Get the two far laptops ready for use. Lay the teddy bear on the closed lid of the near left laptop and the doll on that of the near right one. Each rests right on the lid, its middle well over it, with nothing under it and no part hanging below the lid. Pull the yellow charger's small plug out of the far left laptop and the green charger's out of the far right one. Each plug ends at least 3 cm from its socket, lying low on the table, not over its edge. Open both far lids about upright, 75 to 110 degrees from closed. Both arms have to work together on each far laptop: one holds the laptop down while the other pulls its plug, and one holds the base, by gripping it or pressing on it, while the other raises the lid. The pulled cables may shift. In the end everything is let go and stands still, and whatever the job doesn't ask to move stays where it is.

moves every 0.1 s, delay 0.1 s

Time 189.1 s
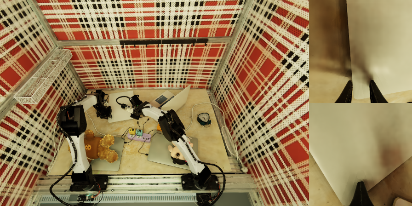C550 R455706399459583539531473591000 L411708392516598506597483519026

R514556469485498489500 L552470514509508483500
R515556469485498489500 L552469513509508482500
R515556469485498489500 L552468513509508483500
R514556469485498489500 L552467513509508483500
R514556469485498489500 L553465513509508482500
R515556469485498489500 L553464513509508483500
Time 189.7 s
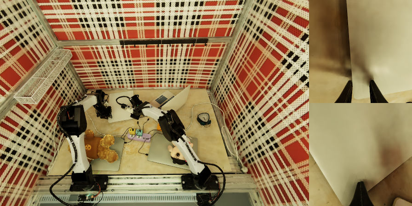C550 R455706399459583539531473591000 L411708392516599505597483519026

R515556469485498489500 L553462513509508483500
R515556469485498489500 L553461513509508484500
R514556469485498489500 L554460512509508485500
R514556469485498489500 L554460512509508485500
R514556469485498489500 L554460512509508485500
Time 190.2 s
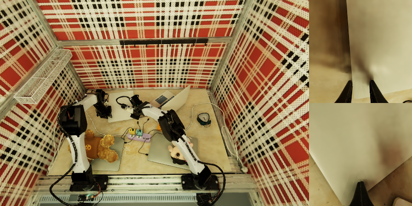C550 R455706399459583539531473591000 L411706392515599504597485519026

R514556469485498489500 L554459512509508486500
R514555469485498489500 L554459512509508486500
R514555469485498489500 L554459513509508486500
R514555469485498489500 L554460513509507486500
R514555469485498489500 L554460513509507486500
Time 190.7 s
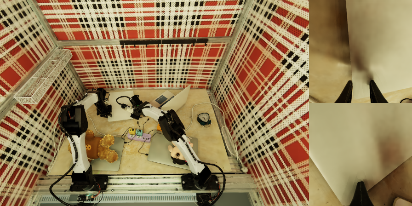C550 R456706400460583539531473591000 L411703392511599503598489519026

R513555469485498489500 L554462513509507487500
R513555468485498489500 L554462513509507487500
R513555469485498489500 L554463513509507487500
R513554469485498490500 L554464513509507487500
R513554468485498490500 L554465513509507487500
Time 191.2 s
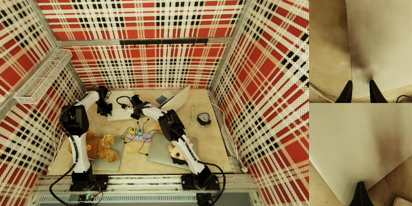C550 R456707400460583538531473591000 L412699392506600502598494519026

R512554468485498490500 L554466513509507488500
R512554468485498490500 L554466513509507488500
R512554468485498490500 L554467513509507488500
R512554468485498490500 L554466513509507488500
R512554468485498490500 L554466514510507488500
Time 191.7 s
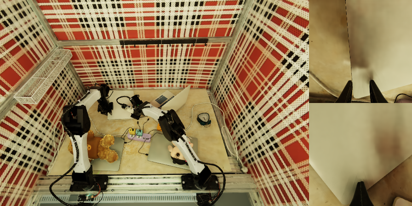C550 R456706400460583538531473591000 L413697392500600500598500519026

R512554468485498490500 L554467514510507488500
R512554468485498490500 L554467514510507488500
R512555468485498489500 L554468514509507488500
R512555468485497489500 L553468514509506488500
R511555468485497490500 L553469514510506488500
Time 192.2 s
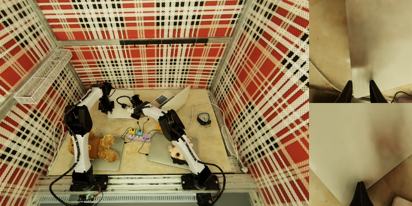C550 R456706400460583538532473591000 L414693392494600498598506519027

R511555468485498490500 L553471514510506488500
R511555468485498490500 L553471514510506488500
R511551470486498490500 L550473513509506489500
R510547472488498491500 L546475512509506489500
R509539476490498492500 L539479510508505490500
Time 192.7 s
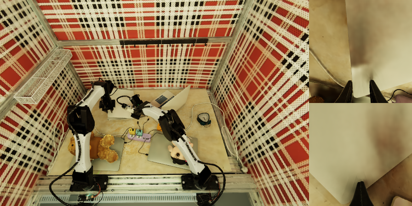C550 R456706400460583539532473591000 L415690392489599497598511519027

R508533478491499493500 L534481509508505491500
R508528480492499494500 L530482508507504492500
R507525482492499494500 L526483507507504493500
R507522483493499494500 L524484506507504493500
R507519484493500495500 L522484506506504493500
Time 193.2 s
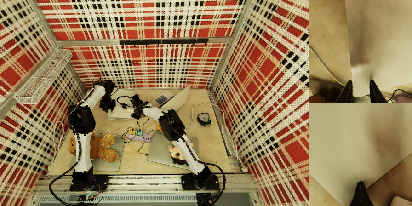C550 R456706400459583539532472591000 L416689393488599498598512518026

R500500500500500500500 L500500500500500500500
R500500500500500500500 L500500500500500500500
hold
L500492501
L500487501503500500500
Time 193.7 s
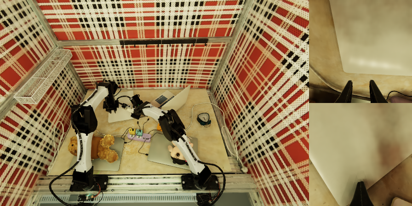C550 R456706400459582539532472591000 L421693394492600497598509516026

L499486500503500500500
L499486501503500500500
L496485504511499499509
L493483508519499497509
L490480511526499496506
L489472523533498495500
L489469532537498495500
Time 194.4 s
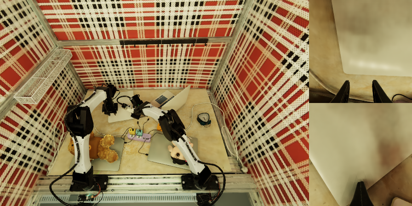C550 R456706400459582539532472591000 L419695391493600505598506517035

L490471533537499495500
L491474533537499495500
L491473533537499495500
L491470534538500495500
L492466535538500495500
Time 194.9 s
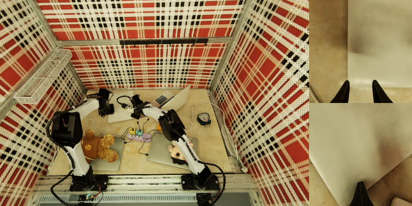C550 R456706400459582539532472591000 L414694394496593536598495522035

L491467533539500495500
L491468532540500495500
L491475527532501497500
L491479526525502498500
L493481525519503499500
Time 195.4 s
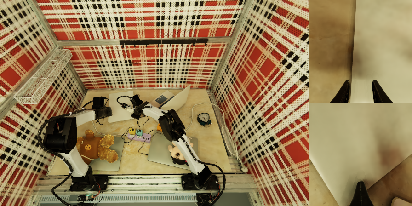C550 R456706400459582539532472591000 L410697398498579561596485522035

L495490519515503499500
L498495512510503500500
L499502508507502500500
L500501508507502500500
L499500508507502500500
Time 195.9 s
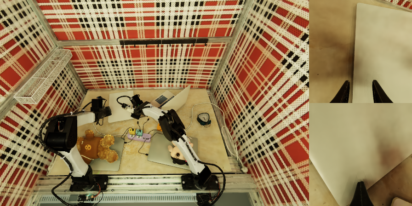C550 R456706400459582539532472591000 L408698401499573569596482520035

L499497507506502500500
L499496507506502500500
L499495507506502500500
L498498506506502500500
L498501505505502500500
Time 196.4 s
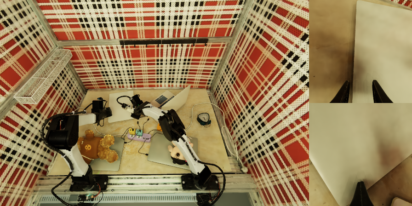C550 R456706400459582539532472591000 L408701402499572569596482520035

L498500505505502501500
L499496506506502501500
L499492507506502501500
L499490507506502500500
L499490507505502500500
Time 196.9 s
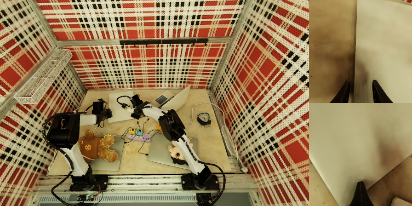C550 R456706400459582539532472591000 L408703402500572569596482519035

L499490506505501500500
L499490506505501500500
L499491505505501500500
L500493504504501500500
L500495502
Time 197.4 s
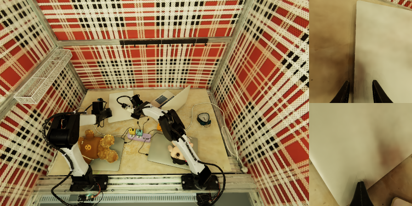C550 R456706400459582539532472591000 L408702403500570572597481518035

L501496501
L500497500
L500498499
L500497500
L500497500
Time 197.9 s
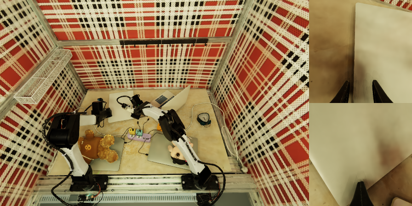C550 R456706400459582539532472591000 L408702403500569572597481517035

L500496500
L500496500
L500497500
L500497500
hold
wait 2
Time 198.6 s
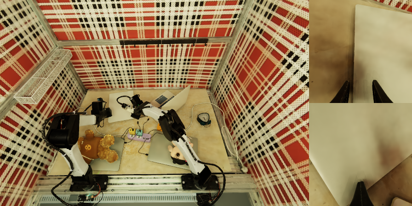C550 R456706400459582539532472591000 L408701403500568573597481517035

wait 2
L499505500
L499509500
L498513499
L498516499
L498518500
L499519501
L499520501
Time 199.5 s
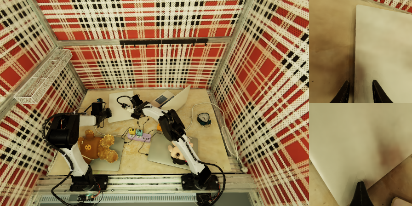C550 R456706400459582539532472591000 L407702403500567574597481517035

L500519500
L500518499497500500500
L500519497496500501500
L499519496496500501500
L500520495495501500500
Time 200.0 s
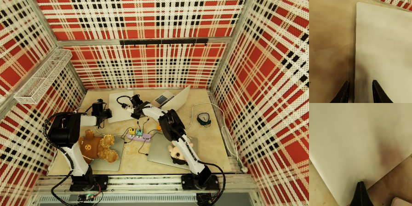C550 R456706400459582539532472591000 L407704403500568574597481517035

L500519496496501500500
L500519496496501500500
L500517496496501500488
L500516497496501500488
L503515498496501500493
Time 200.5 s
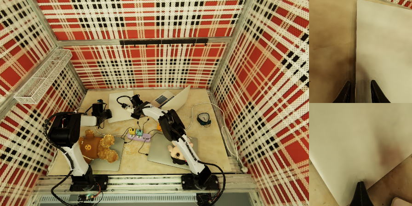C550 R456706400459582539532472591000 L407705403500568573597481517027

L506515498497501500500
L508514499497502500500
L510514499497502499500
L511513500498503499500
L514512501498503498500
L516511502498504498500
L517509503499504497500
L515508504500504497500
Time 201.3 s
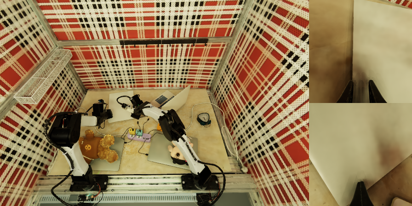C550 R456706400459582539532472591000 L409705403502568573597480515024

L513506505500504498500
L510505506501503498500
L509503507
L507502508502501499500
L505502508
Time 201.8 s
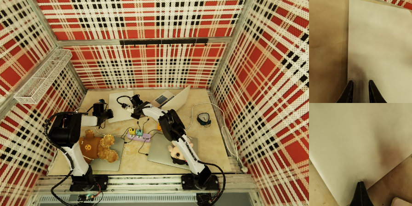C550 R456706400459582539532472591000 L411704403505567574597479513024

L504501508502500500500
L502502508
L502502507
L503503507
L503503507
L503503507
L503503507
L503503507
L503503506
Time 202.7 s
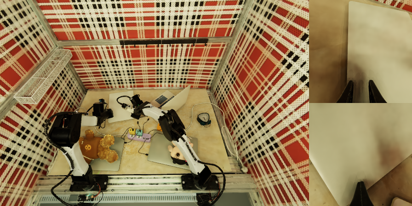C550 R456706400459582539532472591000 L411703404505566575597478513024

L502504503
L502503501
L502501500
hold
hold
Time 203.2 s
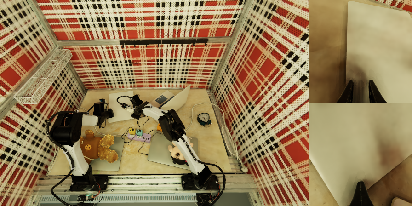C550 R456706400459582539532472591000 L411704405505566575597478513024

hold
hold
hold
R500499500 L499498500496497500512
R500497501501499499500 L499496500492496500512
R501495501499506500500 L498495498488494499507
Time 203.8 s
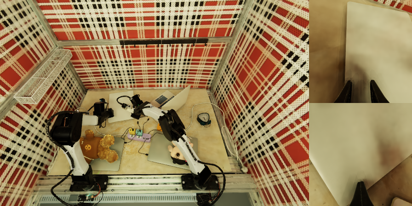C550 R456706400459582539532472591000 L411704406505566575597478513032

R501494501498513502500 L495498493485493500500
R501492501496519504500 L493503486482492500500
R501491501496523504500 L493505482481492500500
R501489501496525505500 L493506480481492500533
R501488501496526505500 L494507479480492500533
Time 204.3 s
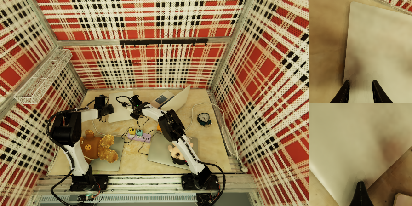C550 R456706401462582542545476586000 L411700408502575566595478522043

R501486501495527506500 L494508478480493500518
R501485502495527506500 L494510477480493501500
R502484502495527506500 L494513475479493501500
R502483503496527506500 L494515474478492501500
R502483504497527507500 L494514474482494501500
